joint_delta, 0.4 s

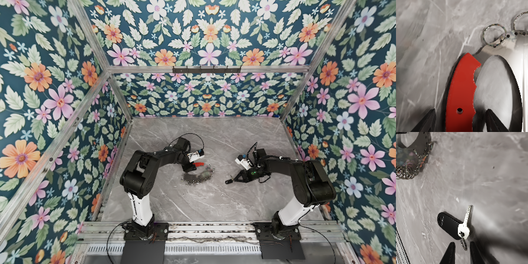R joints 8 96 41 -26 -45 -12, 248 -154 21, -1 70 -71, 39 -65 -65, 15. L joints -23 107 60 -20 21 41, 341 94 17, 17 -46 -87, -94 -35 0, 53. Camera -120 61 894, 63 0 -77, 0 -100 -1

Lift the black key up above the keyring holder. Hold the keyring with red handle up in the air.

R501501499507508505499 L500500500502500500499
